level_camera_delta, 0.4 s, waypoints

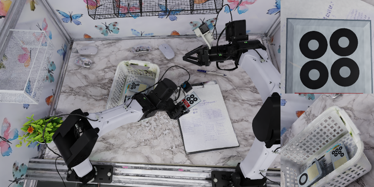R 123 619 437, -91 37 20, 40 59 70, 36. L 103 744 275, 69 70 17, 44 -22 -87, 57. Camera 854, -10 90 42, 99 11 0

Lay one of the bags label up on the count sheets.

R624564510509481430501 L542573474513519537489
